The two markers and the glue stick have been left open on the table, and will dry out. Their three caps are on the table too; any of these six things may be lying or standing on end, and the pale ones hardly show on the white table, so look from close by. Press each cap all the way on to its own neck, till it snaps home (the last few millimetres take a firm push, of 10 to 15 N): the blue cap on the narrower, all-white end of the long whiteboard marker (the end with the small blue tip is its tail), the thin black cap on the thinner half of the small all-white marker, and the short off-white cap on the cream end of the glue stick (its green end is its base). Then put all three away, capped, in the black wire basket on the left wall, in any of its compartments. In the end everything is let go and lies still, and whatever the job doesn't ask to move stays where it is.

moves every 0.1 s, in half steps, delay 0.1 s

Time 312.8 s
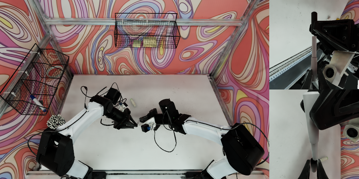C550 R509689349419553525473429565011 L502671330576561479564426517010

R501508504 L488516470483500508491
R506504517506508499490 L485520462477500509491
R507500523506508499490 L483522459474500511491
R505500523506508499490 L483522459474500511491
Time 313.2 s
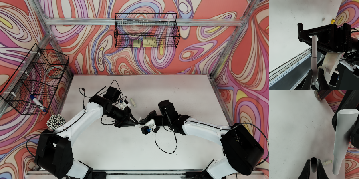C550 R508690346418554520471431566011 L503670332578560481562423513010

R505500521506508499490 L485520462476500511491
R503498519506506499490 L487518466479500509491
R504498513504504499490 L489512474483500506491
R503498508 L494506483489500505491
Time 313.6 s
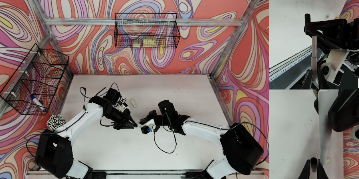C550 R509690347419553523472429565011 L502672329576561477565426518010

R501498504 L497502490494500501491
R501498504 L501500496
hold
hold
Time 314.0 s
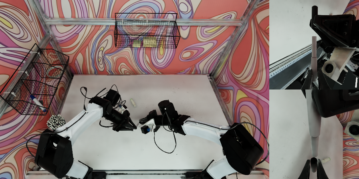C550 R509690348419554524472429565011 L501672327575561475566428521010

hold
R498496500
R498496500
R498496500
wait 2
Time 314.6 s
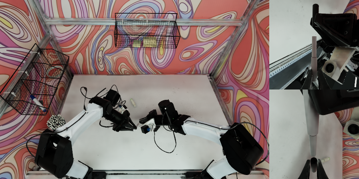C550 R509690348419554524472429564011 L501672327575561475566428522010

hold
hold
L501500504
L501500504500502498491
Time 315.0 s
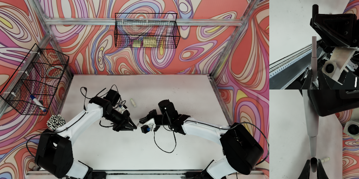C550 R509690348419554524472429565011 L501672327575561475565427521010

L501502506
L503504508
L503504508
L503506510
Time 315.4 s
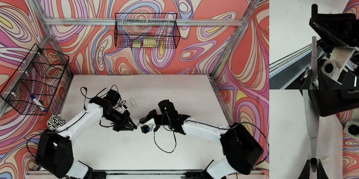C550 R509690348419554524472429565011 L501672327576560475565427522010

L504504513
L504504513
L504502513
L503500510
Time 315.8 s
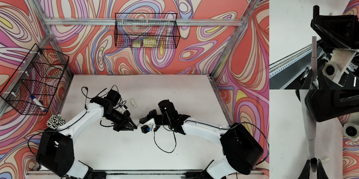C550 R509690348419554524472429565011 L502673328576560474565428522010

L503498510
L503498510
L503498510
L503498508
L501496506
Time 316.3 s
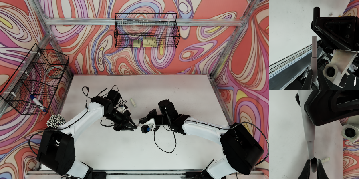C550 R509690348419554524472429565011 L502674328575560474565427522010

L499496504
L499498504
hold
hold
